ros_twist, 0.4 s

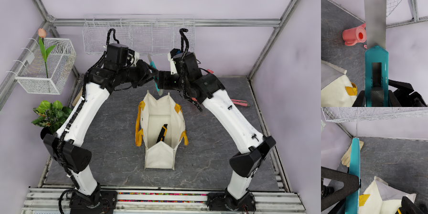R 406 2 358, 64 51 -58, 33 -86 -40, 67. L 419 40 371, 47 -75 -47, 1 -53 85, 27. Camera -106 6 921, 55 1 -83, 2 -100 0

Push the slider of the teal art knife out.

right_twist: {linear: {x: 0.027, y: -0.026, z: -0.028}, angular: {x: -0.07, y: -0.02, z: 0.22}}
right_gripper: {position: 0.065}
left_twist: {linear: {x: -0.002, y: -0.016, z: -0.012}, angular: {x: 0.01, y: -0.02, z: -0.29}}
left_gripper: {position: 0.000}
